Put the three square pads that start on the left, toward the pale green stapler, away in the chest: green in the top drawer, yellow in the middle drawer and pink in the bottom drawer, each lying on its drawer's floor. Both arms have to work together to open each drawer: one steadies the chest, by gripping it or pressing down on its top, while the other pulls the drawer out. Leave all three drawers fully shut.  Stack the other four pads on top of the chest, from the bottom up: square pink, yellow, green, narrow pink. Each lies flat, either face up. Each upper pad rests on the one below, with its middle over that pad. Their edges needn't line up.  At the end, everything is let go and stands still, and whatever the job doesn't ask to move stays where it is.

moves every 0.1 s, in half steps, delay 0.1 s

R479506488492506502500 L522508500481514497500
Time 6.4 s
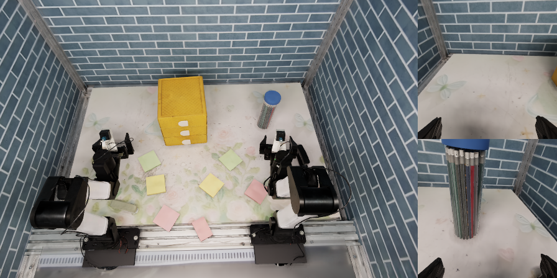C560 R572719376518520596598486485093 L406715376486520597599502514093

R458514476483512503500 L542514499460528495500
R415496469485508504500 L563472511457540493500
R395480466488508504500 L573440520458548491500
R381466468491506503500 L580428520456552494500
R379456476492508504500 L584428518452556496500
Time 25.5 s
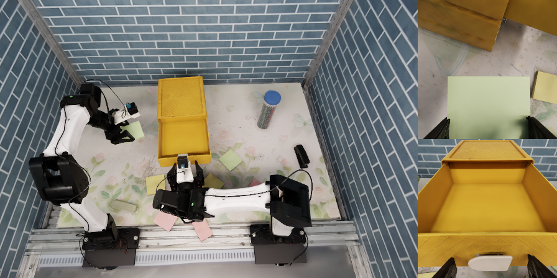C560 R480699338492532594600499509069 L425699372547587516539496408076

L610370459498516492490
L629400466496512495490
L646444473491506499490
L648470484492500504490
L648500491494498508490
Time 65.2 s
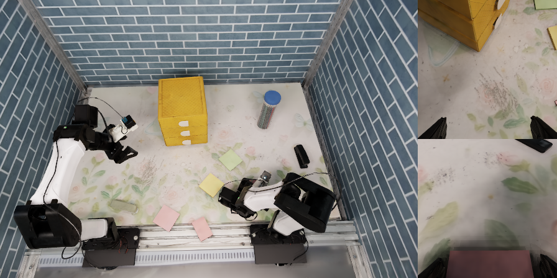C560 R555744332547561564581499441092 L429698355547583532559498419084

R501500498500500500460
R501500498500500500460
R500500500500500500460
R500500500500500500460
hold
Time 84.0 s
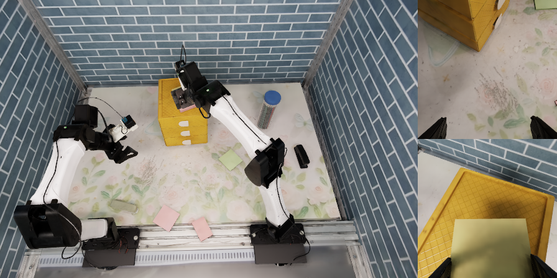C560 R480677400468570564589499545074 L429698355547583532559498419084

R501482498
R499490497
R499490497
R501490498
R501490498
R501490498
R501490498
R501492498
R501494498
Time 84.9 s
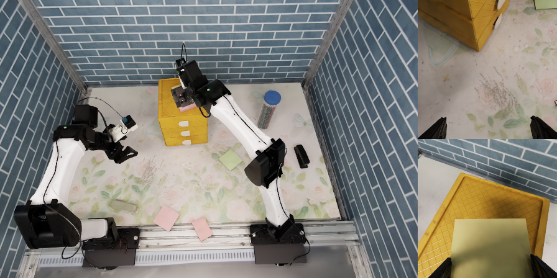C560 R480676400468569565590499545074 L429698355547583532559498419084

R501496498
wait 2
R498504499
R498504499
R498506499
R500506500
R500504500
R500522500
R498536499
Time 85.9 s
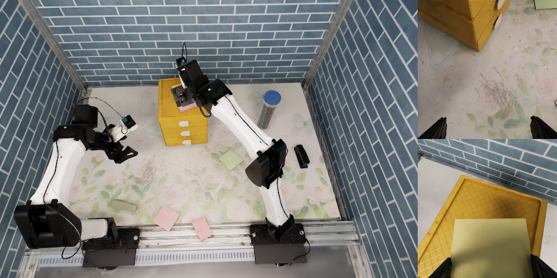C560 R480675400468568566590499544074 L429698355547583532559498419084

R499542502
R494532506
R492520509
R493512507504500505490
R494506508504500505490
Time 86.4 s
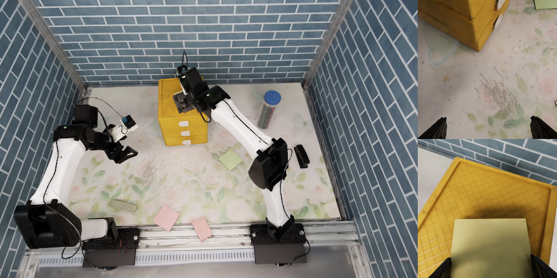C560 R481683399469571564590499545074 L429698355547583532559498419084

R494508506
R495512504
R493512503
R495510504
R495508504
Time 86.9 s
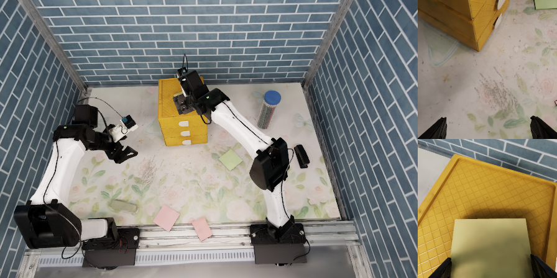C560 R480685399469570565590499545074 L429698355547583532559498419084

R496506502
R496504502
R496500502
hold
R496502499
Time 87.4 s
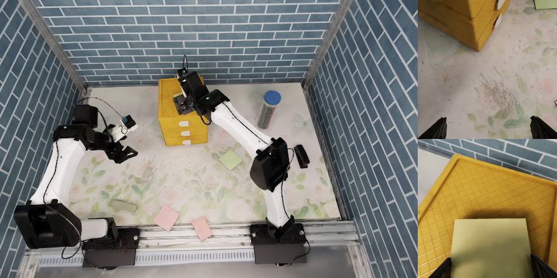C560 R480686399468569565590499545074 L429698355547583532559498419084

R496502499
hold
hold
hold
hold
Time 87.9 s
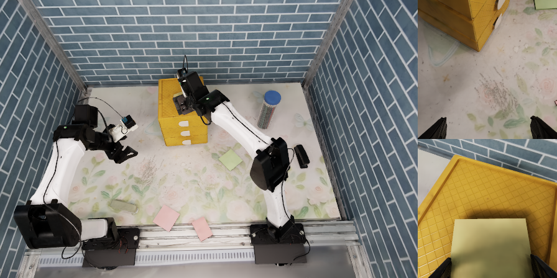C560 R480686399468569565590499545074 L429698355547583532559498419084

hold
R500500500500500500520
R500500500500500500520
R500500500500500500518
hold
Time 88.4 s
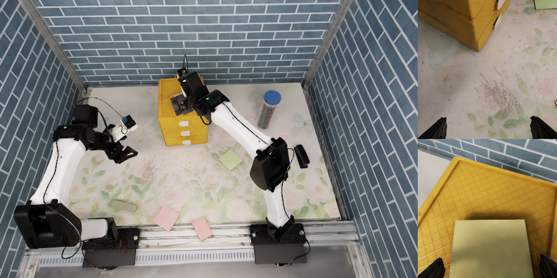C560 R480686400468568566590499544092 L429698355547583532559498419084

R508488491493500496500
R515472481491500492500
R511442483494500494500
R505430489498498496500
R515444481501496498500
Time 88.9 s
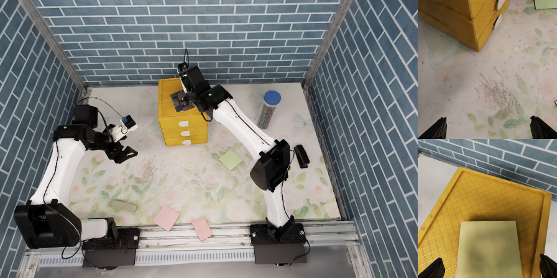C560 R481675398467567567590500544092 L429698355547583532559498419084

R524470475503492495500
R551520450501488491500
R569522433509484494500
R585534425513482499500
R583536431518480505500
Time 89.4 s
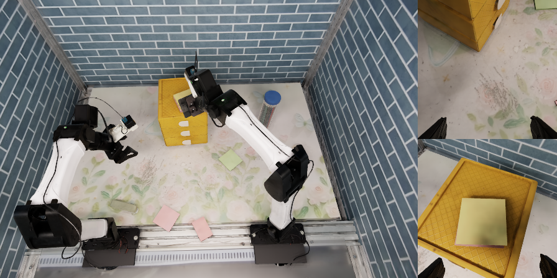C560 R491674387466568565588498548092 L429698355547583532559498419084

R570564443518480505500
R558588450515478506500
R548604460514478505500
R546608464513478506500
R543604469516478508500
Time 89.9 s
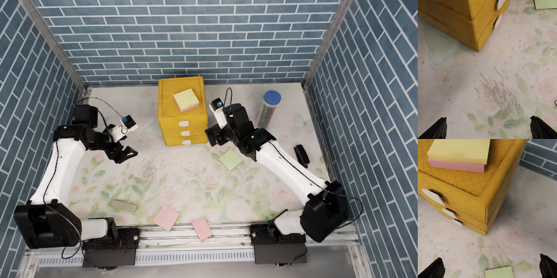C560 R510693371459565564583498555092 L429698355547583532559498419084

R541604472518476510500
R540606474516476508500
R541608475516476508500
R542608473507482504500
R545608470499488502500
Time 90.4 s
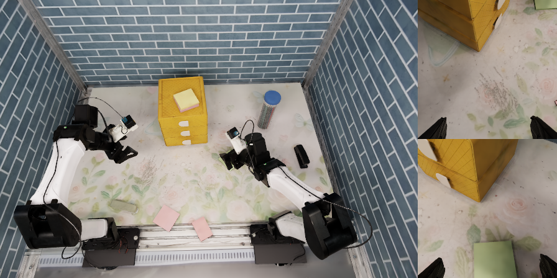C560 R523721362453563561579500561092 L429698355547583532559498419084

R520564485499490502500
R503534495502490501500
R491504503504490501500
R492504504503492499500
R496512499498494499500
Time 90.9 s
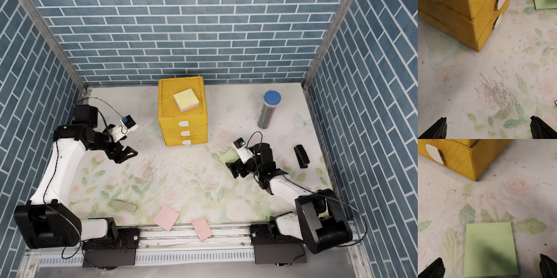C560 R528730359451562561578500563092 L429698355547583532559498419084

R497514498497494498500
R498514496497496498500
R499510497
R501504498
hold
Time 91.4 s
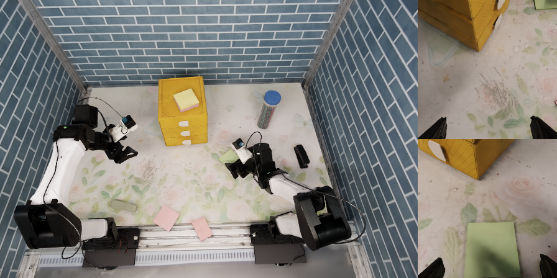C560 R527732359449563559576500565092 L429698355547583532559498419084

hold
hold
R496522509
R492538519
R492544523
R493532522
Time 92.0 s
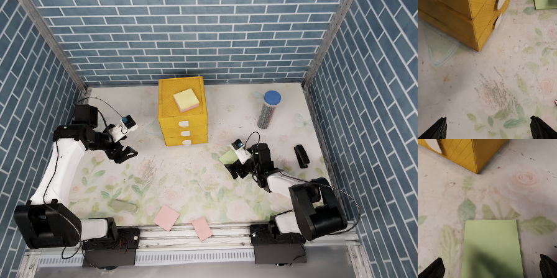C560 R527737359450565557576502565092 L429698355547583532559498419084

R491516520509500504500
R493512517509500504500
R495510511506500502500
R496508507
R497508505
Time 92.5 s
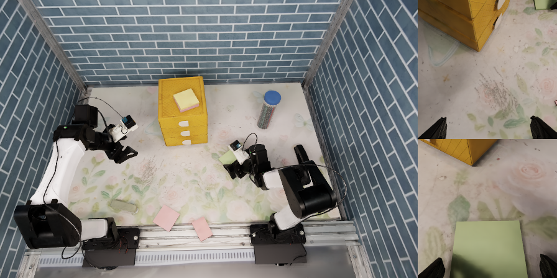C560 R526742362450565558576501565092 L429698355547583532559498419084

R497514501
R499518497
R499518497
R498510499
R499506497
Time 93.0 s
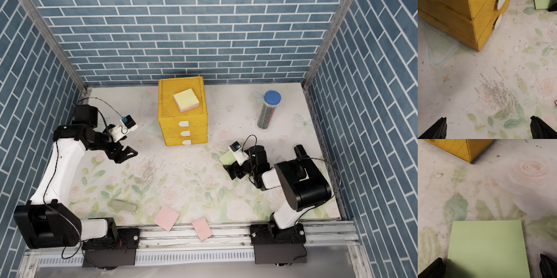C560 R526745363449563558576501565092 L429698355547583532559498419084

R502506494
R502506494
R502506494
R502506494
R501506496
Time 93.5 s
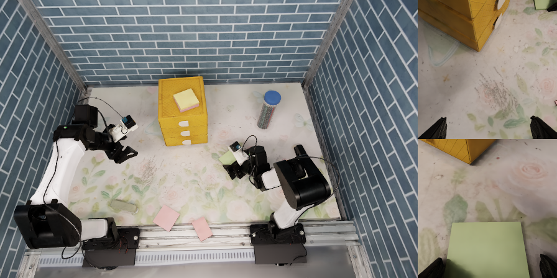C560 R526745363449563559576500565092 L429698355547583532559498419084

R501506496
R501506496
R501506496
R502506497
R502506497
R502506497
R502506497
R502506497
R502506497
R502506497
R504506498
R504506498
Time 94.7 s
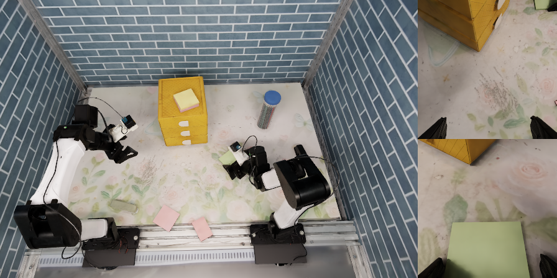C560 R526745363449562559576500565092 L429698355547583532559498419084

R502504497
R502504497
R502504497
R502504497
R501504496
R501504496
R501504496497500501460
R501504496497500501460
R501504496497500501460
R501504496498500499460
R502504497498500499460
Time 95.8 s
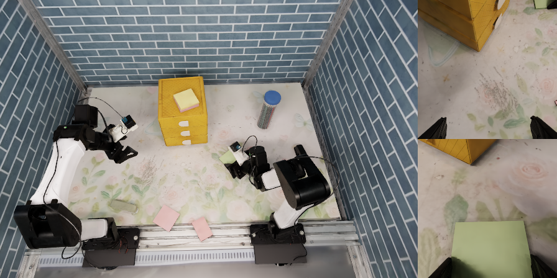C560 R526745363449562559576501565074 L429698355547583532559498419084

R502504497498500499460
R503492488492500497490
R506482477483500496490
R506458480486502495490
R504442491488504497490
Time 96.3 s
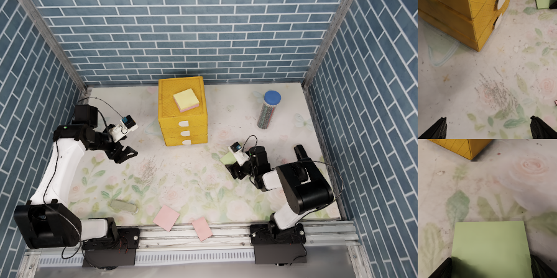C560 R527744360450566556576502565074 L429698355547583532559498419084

R498406503497506501490
R490370518507510504490
R478330529516512508490
R472312534520514509490
R468308534522514510490
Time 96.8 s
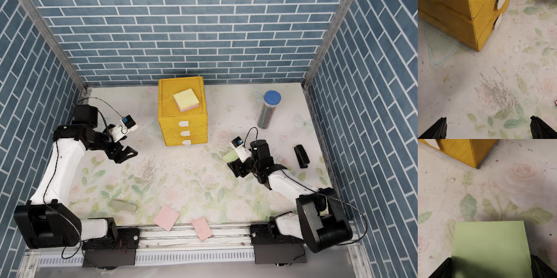C560 R528729358455571554579503561074 L429698355547583532559498419084

R468308534522516510490
R460308538522518510490
R454304544524518511490
R442308557523518513490
R432322568521518512490
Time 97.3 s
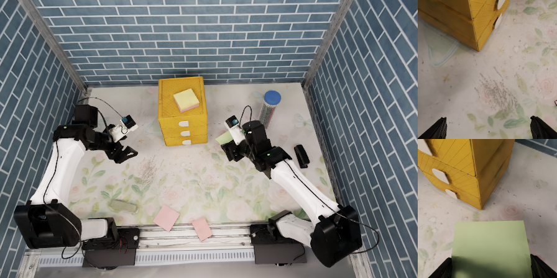C560 R520698363458567562582499557074 L429698355547583532559498419084

R418346582517518511490
R408362590515516510490
R400382601512516511490
R397396606510516509490
R393416609509516511490
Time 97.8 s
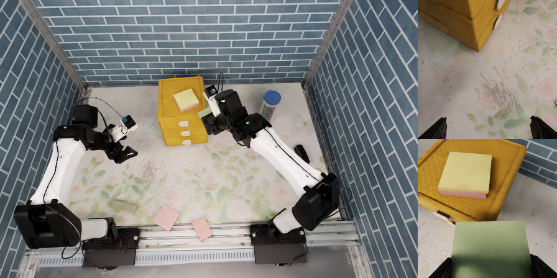C560 R502680378464568564585496552074 L429698355547583532559498419084

R390428609508516513490
R402448598512514515490
R414462584512512518490
R448462549513508516490
R467446531517506518490
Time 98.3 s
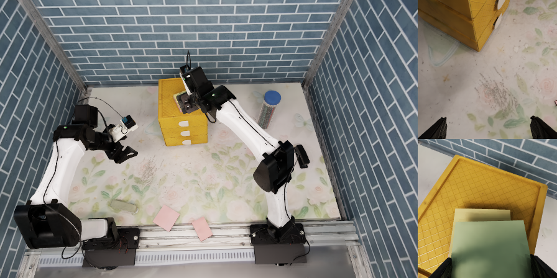C560 R484681397470571563588496546074 L429698355547583532559498419084

R480430518518504520490
R482422517521504519490
R482422517521504519490
R480426518521502519490
R480434515519502518490
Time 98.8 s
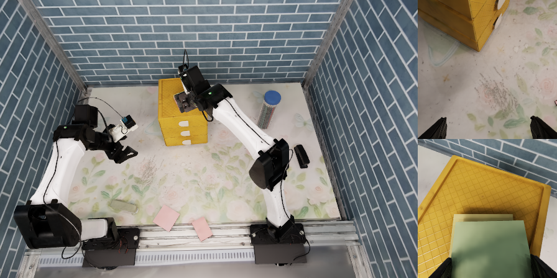C560 R483680398471571564589497545074 L429698355547583532559498419084

R484450513516500516490
R488462511512500511490
R493472507509500508490
R498478503506500506490
R500486500
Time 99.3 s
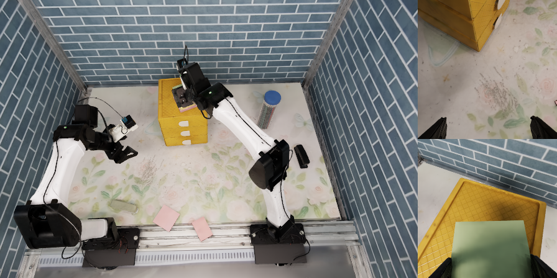C560 R480675400467565569590499544074 L429698355547583532559498419084

R502490497
R502494497
R503494495
R503494495
R502494497
hold
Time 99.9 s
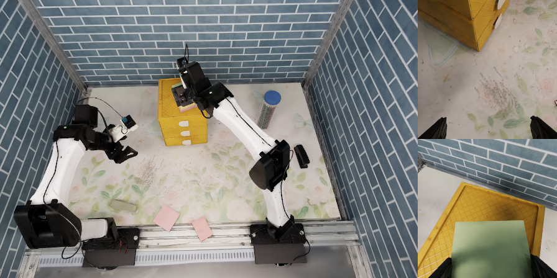C560 R480673400466563570590500544074 L429698355547583532559498419084

R501506498
R500506500
R500506500
R500506500
R500506500
R500506500
R500506500
R500524500
R501538498
R500546500
R499534502
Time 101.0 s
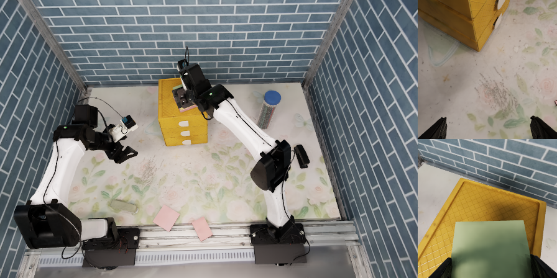C560 R481677400467565568590499544074 L429698355547583532559498419084

R497514505505500503490
R497504505507500504490
R498498503507500504490
R498502503507500504490
R499508502505500503490
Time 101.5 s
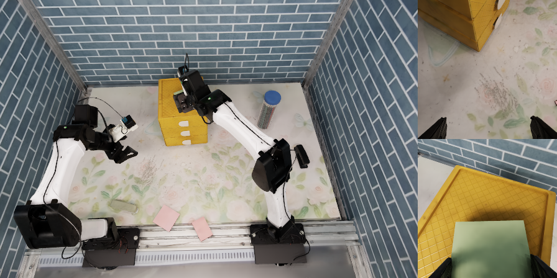C560 R481682400467566568590499544074 L429698355547583532559498419084

R499506502
R499504502
R499502502
hold
hold
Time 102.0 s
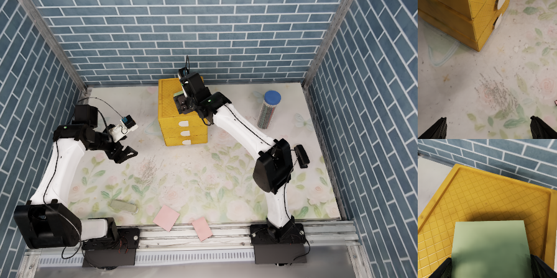C560 R480684400467565569590499544074 L429698355547583532559498419084

hold
hold
hold
hold
hold
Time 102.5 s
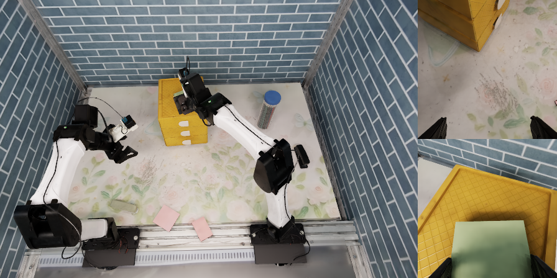C560 R480684400466564569590500544074 L429698355547583532559498419084

hold
R500500500500500500520
R500500500500500500520
R500500500500500500518
hold
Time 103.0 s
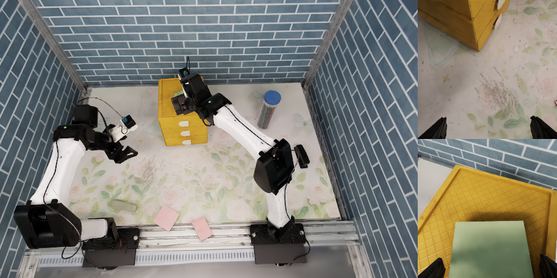C560 R480684400466564569590500544092 L429698355547583532559498419084

R506486492498500496500
R513472485493500493500
R511444483494500494500
R508420488
R506430477500502500500
R504456466500504500500
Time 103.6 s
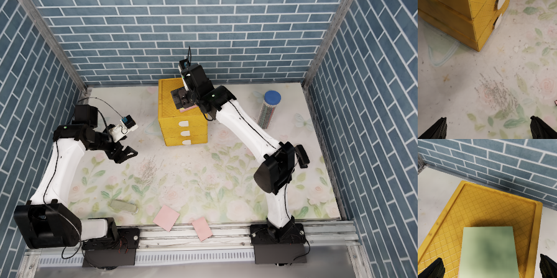C560 R481670399465561571590501544092 L429698355547583532559498419084

R508514428497504498500
R512530397498506499500
R520544374502506501500
R518538377507508507500
R520552385507510507500
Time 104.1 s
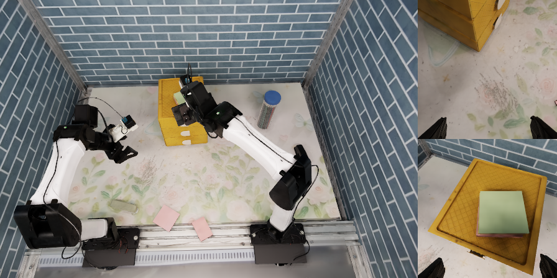C560 R484674378465564569589500546092 L429698355547583532559498419084

R519564390506512506500
R520572393504514505500
R521576391504516505500
R524576393504516505500
R527576393504518505500
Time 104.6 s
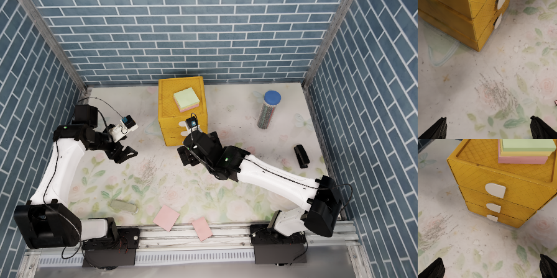C560 R488690350464563568589500546092 L429698355547583532559498419084

R528576394504518505500
R530578395504520505500
R533580394504520505488
R534582395504520505488
R537584395504520505492
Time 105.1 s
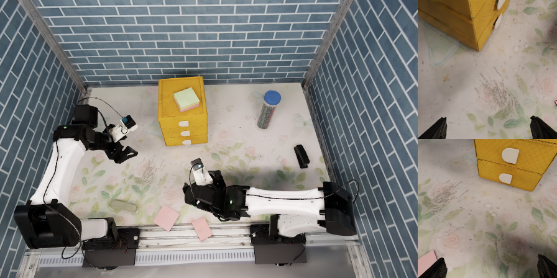C560 R491707323463563568588502547085 L429698355547583532559498419084

R540586394503522502500
R540590394506520499500
R542596395506518494500
R540586411511510491500
R534572424513504487500
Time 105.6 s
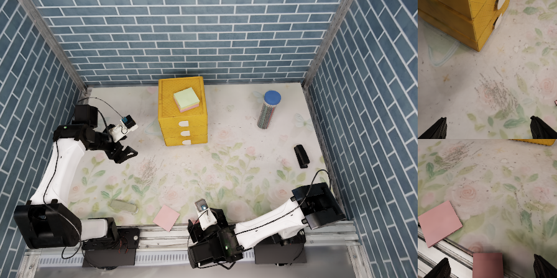C560 R493724295461565565588506547081 L429698355547583532559498419084

R526540465516506491500
R516514494515508496500
R510494514514508497500
R508490517515506496500
R508492517516504494500
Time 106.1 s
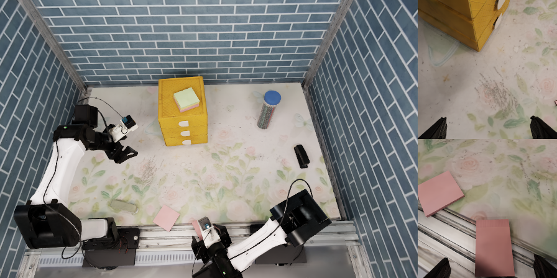C560 R496732286462566565588505547081 L429698355547583532559498419084

R508492517517502492500
R508496517516502491500
R508498513511500491500
R506498509506500494500
R504500505
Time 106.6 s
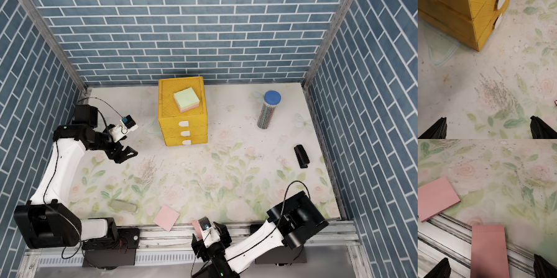C560 R496731288464562569589500546081 L429698355547583532559498419084

hold
hold
hold
R497522505
R494540508500498500500
R493548510
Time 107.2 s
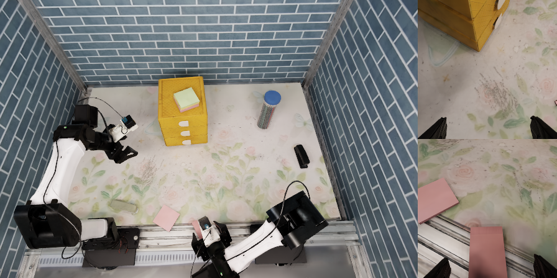C560 R496731289465562570589500545081 L429698355547583532559498419084

R496548507500494500500
R492538502499494502500
R491534499498496503500
R493526500
R496524499
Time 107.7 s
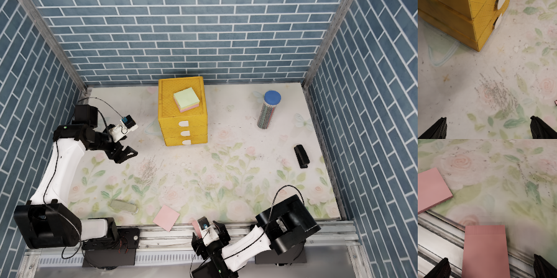C560 R496739290464562570588498547081 L429698355547583532559498419084

R498522499
R502526501
R503526499
R503524499
R502516501
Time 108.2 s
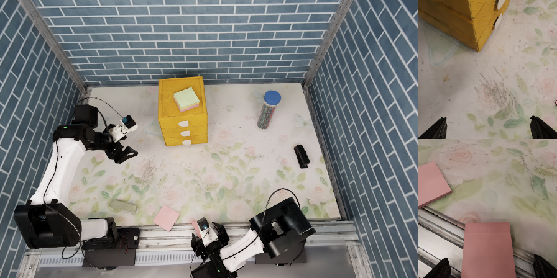C560 R495742290464562570588499547081 L429698355547583532559498419084

R503512499
R504508501
R504508501
R506508502
R506508502
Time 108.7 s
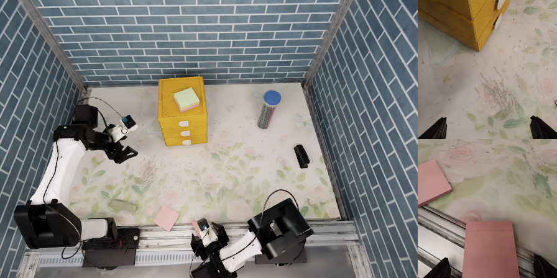C560 R495743290463562569588500547081 L429698355547583532559498419084

R504506501
hold
hold
hold
hold
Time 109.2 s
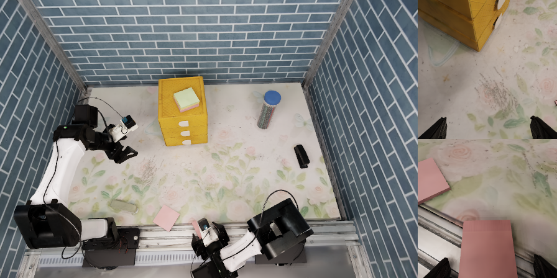C560 R495744290463562569588500547081 L429698355547583532559498419084

hold
R502500501500498500460
R502500501500498500460
R500500500500500500460
R498498499498500499460
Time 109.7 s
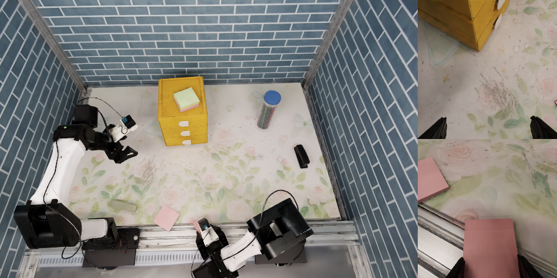C560 R496744290463562569588499547050 L429698355547583532559498419084

R498498499498500499460
R498498499498500499460
R506476502501500496490
R513454506504500491490
R510430507504498491490
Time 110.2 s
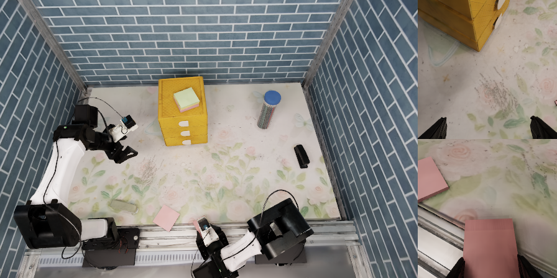C560 R496743291464562570588497548050 L429698355547583532559498419084

R502416504503496492490
R494400523502494494490
R490388544503492492490
R485380572502492494490
R477378584501490496490
